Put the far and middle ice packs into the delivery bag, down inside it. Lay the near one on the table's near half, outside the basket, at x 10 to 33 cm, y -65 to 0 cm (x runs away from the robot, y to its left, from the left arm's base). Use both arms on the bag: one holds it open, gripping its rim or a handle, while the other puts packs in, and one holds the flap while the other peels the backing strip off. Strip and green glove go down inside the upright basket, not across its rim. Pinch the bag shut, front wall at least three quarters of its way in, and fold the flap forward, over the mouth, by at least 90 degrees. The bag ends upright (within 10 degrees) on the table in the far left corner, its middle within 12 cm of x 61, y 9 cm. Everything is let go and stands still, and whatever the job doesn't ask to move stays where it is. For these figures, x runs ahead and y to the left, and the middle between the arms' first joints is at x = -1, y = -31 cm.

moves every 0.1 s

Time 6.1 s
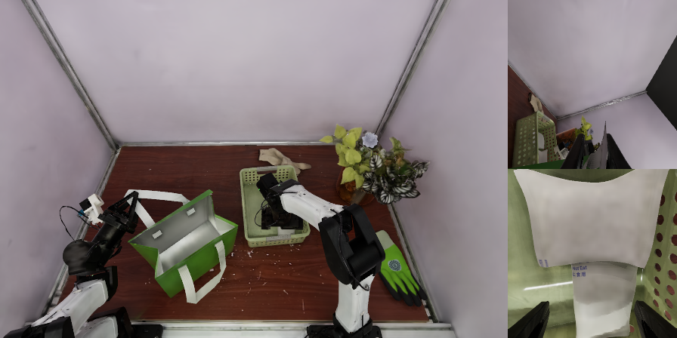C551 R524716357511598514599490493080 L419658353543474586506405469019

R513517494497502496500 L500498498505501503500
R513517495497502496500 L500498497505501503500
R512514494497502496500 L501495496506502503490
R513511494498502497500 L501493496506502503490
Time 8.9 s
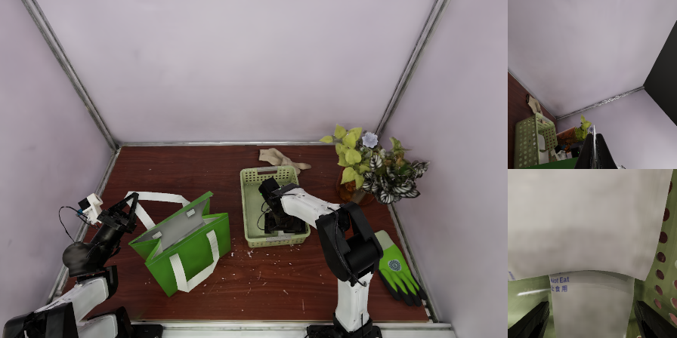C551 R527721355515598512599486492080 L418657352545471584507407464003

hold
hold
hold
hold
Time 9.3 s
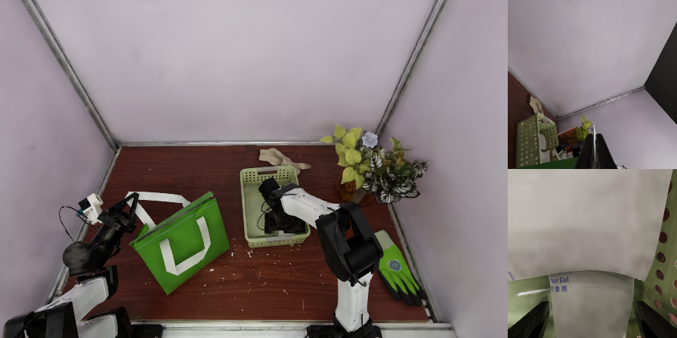C551 R527721355515598512599486492080 L418657353545472585508407465003

hold
hold
R499500500500500501460
R499500500500500501460
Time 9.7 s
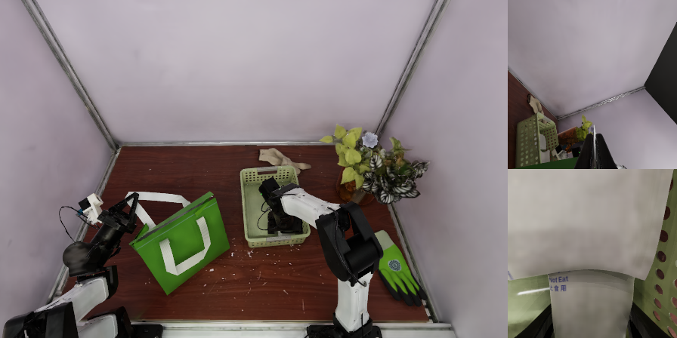C551 R527721355515598511599486492054 L418657353545472585508407465003

R499500501501500501460
R498500501501500501467
R498500501501500501468
R498499501501500501468
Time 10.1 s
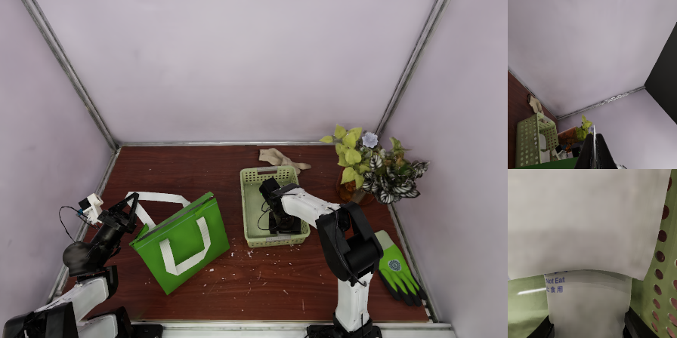C551 R527721355515598511599486492047 L419657353545472585508407465003

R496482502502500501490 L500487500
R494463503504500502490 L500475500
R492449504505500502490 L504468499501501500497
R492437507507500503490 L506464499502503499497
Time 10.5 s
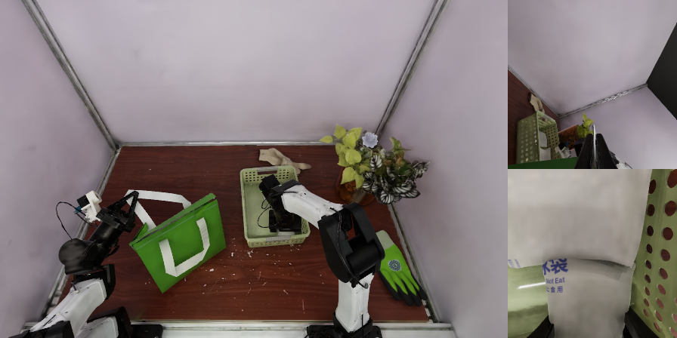C551 R527715355515598510599486492047 L419654352547474584511407465003

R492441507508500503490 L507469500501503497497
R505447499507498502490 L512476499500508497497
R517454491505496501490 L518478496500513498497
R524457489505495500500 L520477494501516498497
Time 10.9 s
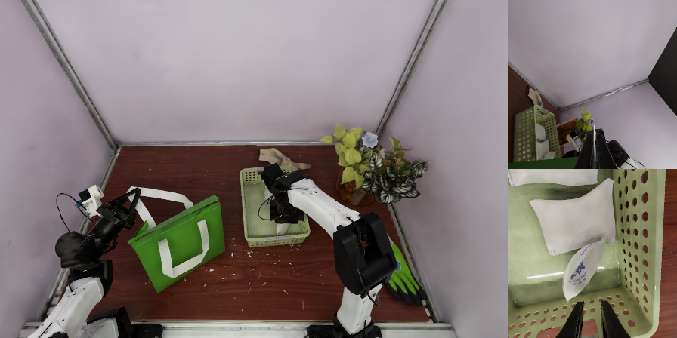C551 R528701355511598516599490492015 L423652352554478581510406468003

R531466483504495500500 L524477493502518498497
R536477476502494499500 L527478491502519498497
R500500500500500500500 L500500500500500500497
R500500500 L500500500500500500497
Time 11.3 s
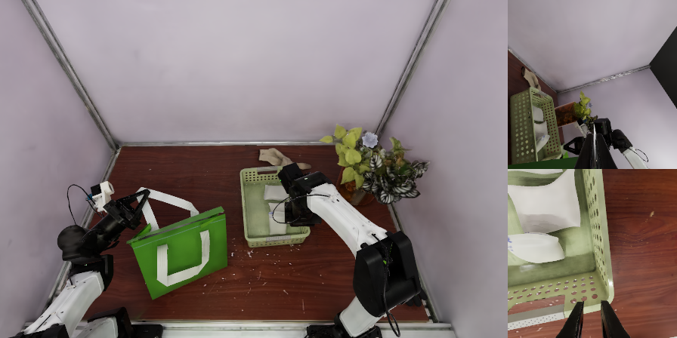C551 R536697350512598516599489493015 L428654352564483575508405471003

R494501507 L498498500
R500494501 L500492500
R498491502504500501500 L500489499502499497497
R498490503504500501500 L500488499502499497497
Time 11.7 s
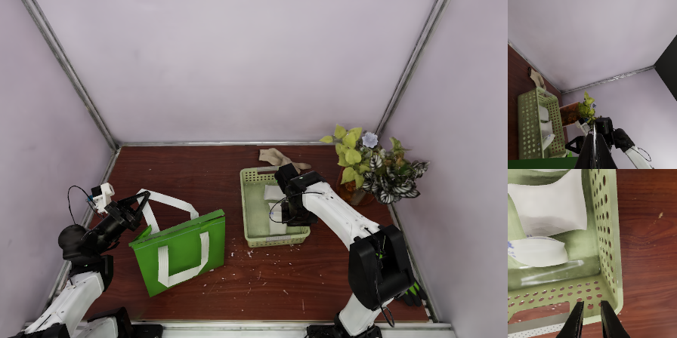C551 R535699351512598515599489494015 L427656352564485575510404473003

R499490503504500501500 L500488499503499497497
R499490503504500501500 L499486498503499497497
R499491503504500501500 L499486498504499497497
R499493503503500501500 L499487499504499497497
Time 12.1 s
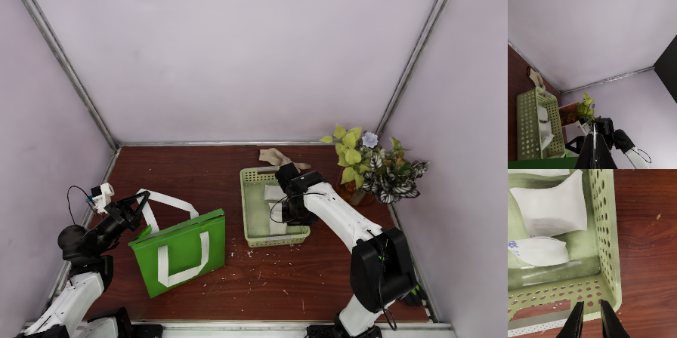C551 R535697351511598517599490494015 L427655352564484576509404472003

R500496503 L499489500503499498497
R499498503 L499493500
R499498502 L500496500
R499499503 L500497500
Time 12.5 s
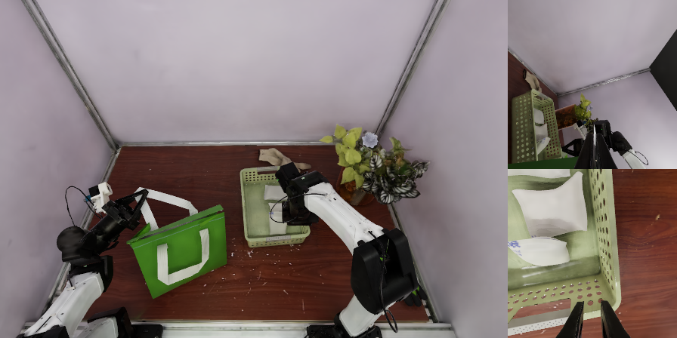C551 R535697351511598517599490494015 L427653352562482576507405471003

R500498503 L500498500
R500499502
R500499502
hold
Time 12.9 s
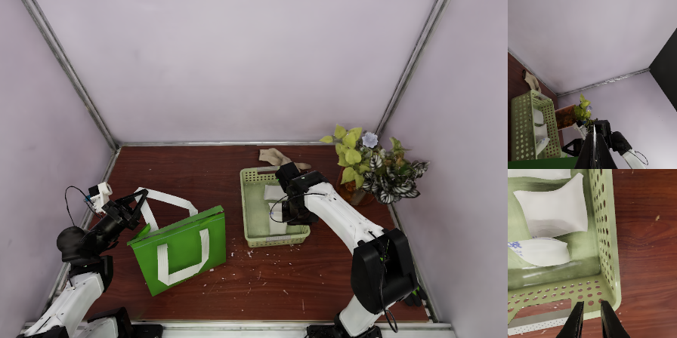C551 R534696351511598518599490494015 L427653352562481576507405471003

hold
hold
hold
hold
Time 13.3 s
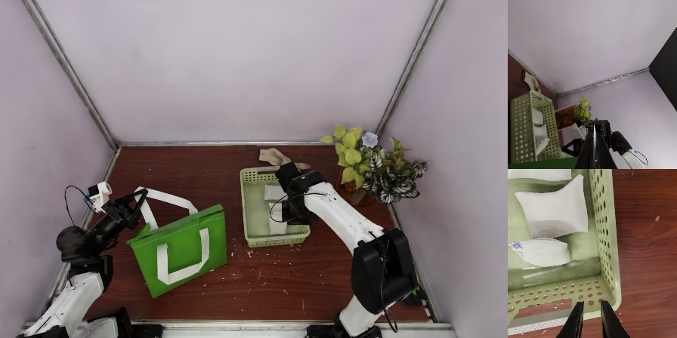C551 R534696351510598518599491494015 L427652352562481576507405470003

hold
hold
hold
hold
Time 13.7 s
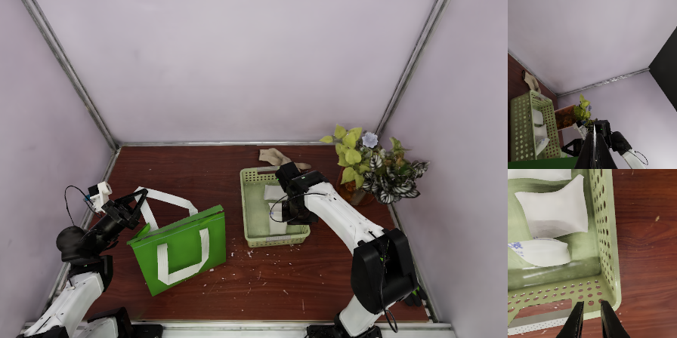C551 R534696351510598518599491494015 L427652352562481576507405470003

hold
hold
hold
hold
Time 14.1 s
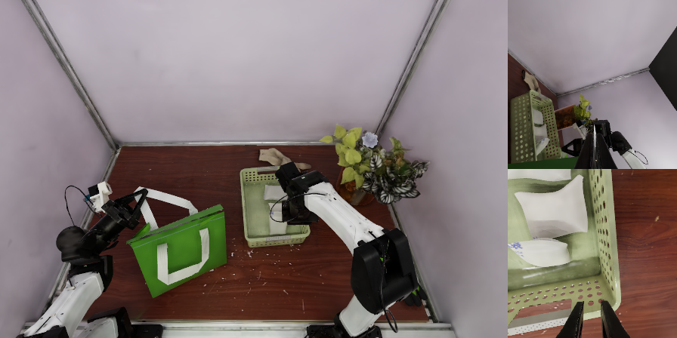C551 R534696351511598518599490493015 L427652352562481576507405470003

hold
hold
hold
hold
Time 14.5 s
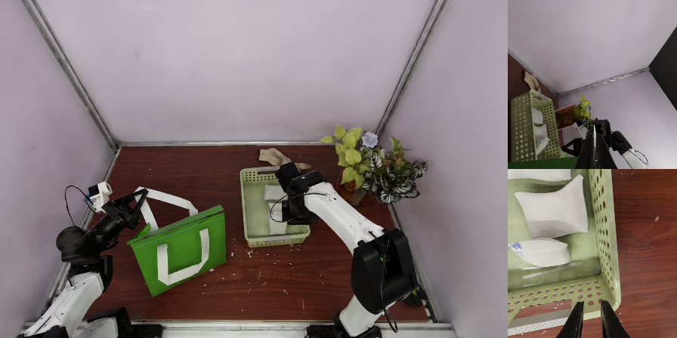C551 R534696351511598518599490493015 L427652352563481576507405470003

hold
hold
hold
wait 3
R492503503502499501517 L500489500
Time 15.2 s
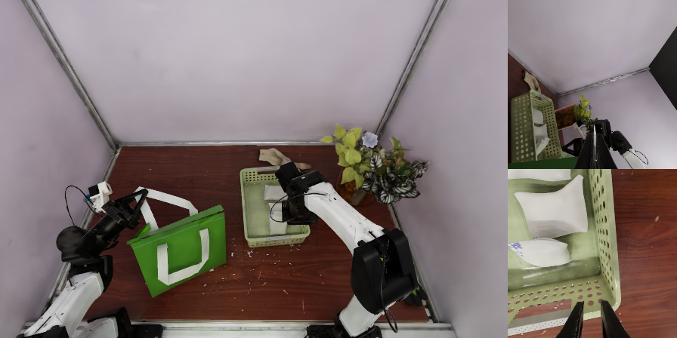C551 R534696351511598518599490493019 L427652352563481576507405470003

R485505506505499502517 L500478500
R480508509507499503527 L507473497501504500497
R476511509507498504519 L513477494500508500497
R477514508507499504528 L522491493498515499497
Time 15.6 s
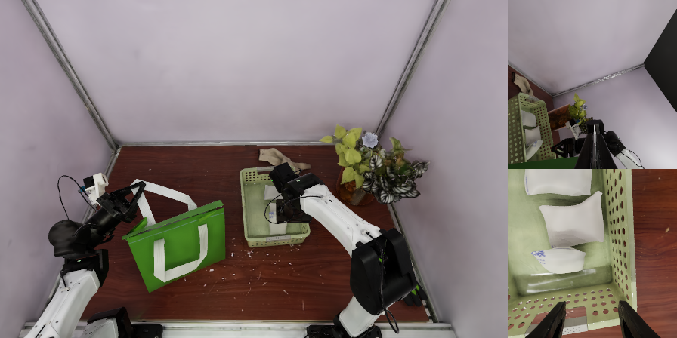C551 R529696354507596526600494495054 L429643351566479572508406466003

R478516508507499504519 L528499492496520499497
R477516508507499505528 L533502491497524499497
R477516509507500505519 L535499488500525500497
R483513507505500504509 L534495486502526500497
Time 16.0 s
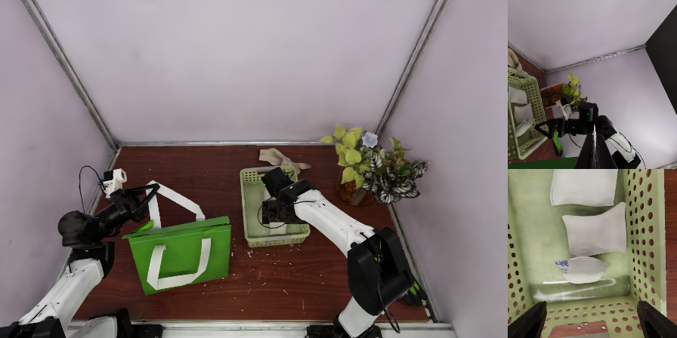C551 R522699357502594533600499497086 L438645350581482556500404471003

R490510504503501502500 L532493485504525500497
R497508501 L525496492504520500497
R499508499 L520499497504515500497
R500509497 L512503505503508500497
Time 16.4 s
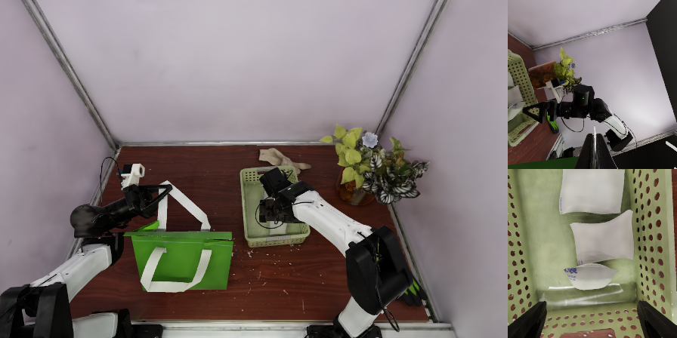C551 R520699358500593536600501497086 L446646350590482539494405470003

R500509496 L506504510502504500497
R500508496 L502503508
R499505498 L501502509
R500502499 L501501509
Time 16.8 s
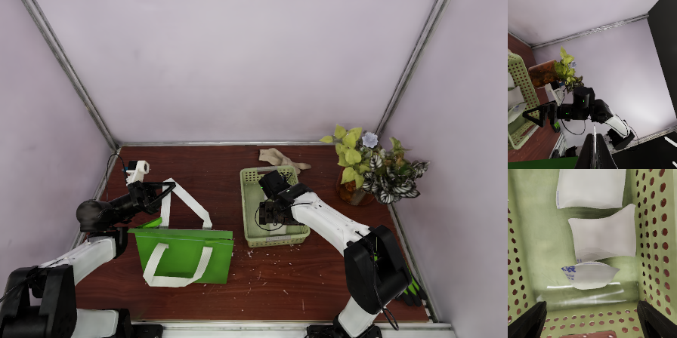C551 R520701358501594535600500496086 L447648354591482537494405469003

L501502511
L501502508
L502501506
L502500506
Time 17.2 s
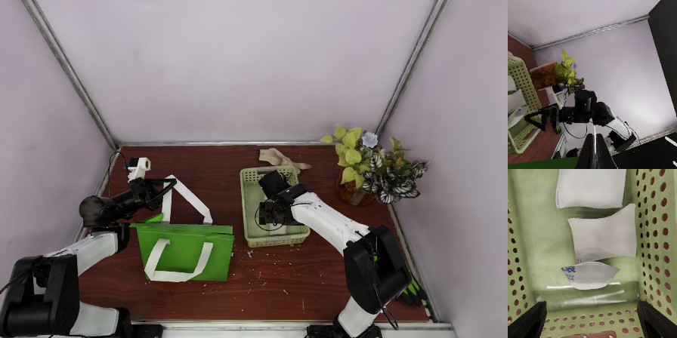C551 R520701358501594535600500496086 L447648357591482537494405469003

L502500508
L501501509
L501501508
L501501505
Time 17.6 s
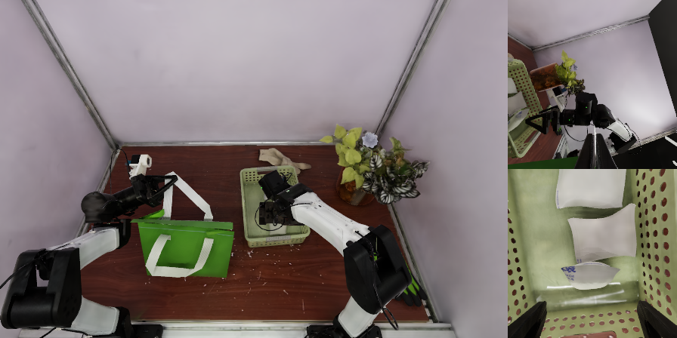C551 R520701358501594535600500496086 L447648359591482536494405469003

L501501503
hold
hold
hold
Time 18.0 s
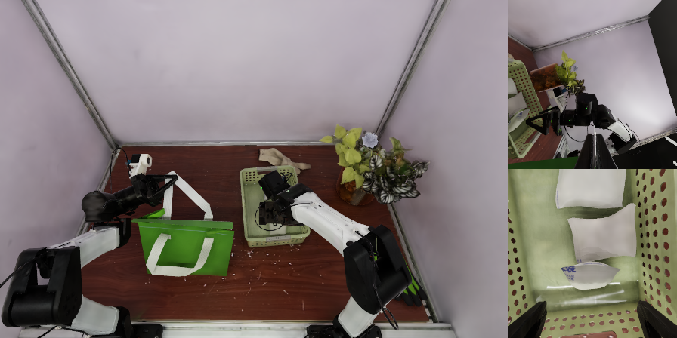C551 R520701358501594535600500496086 L447648360591482536494405468003

hold
hold
hold
hold
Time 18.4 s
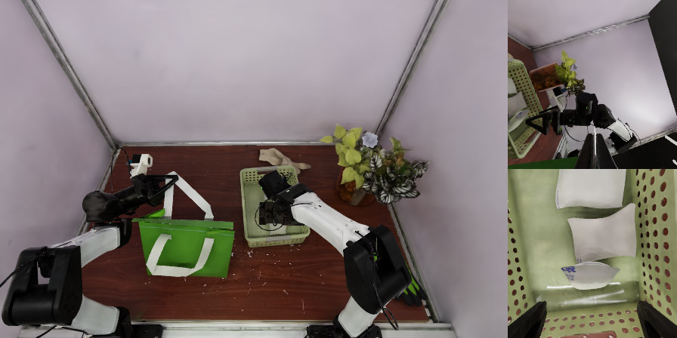C551 R520701358501594535600500496086 L447649360591482536493405468003

hold
hold
hold
hold
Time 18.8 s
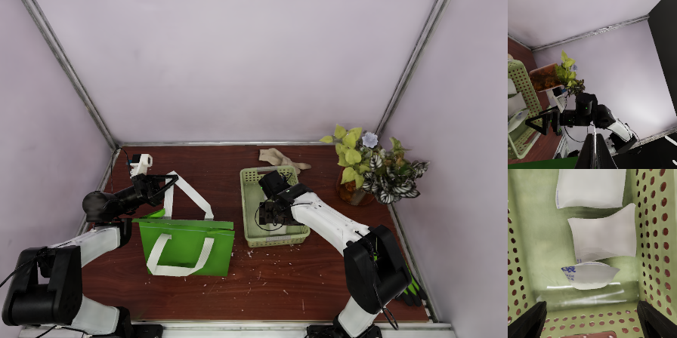C551 R520701358501594535600500496086 L447648360591481536493405468003

hold
hold
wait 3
R500511501 L500509497
R500523502499500500500 L501517495498501500497
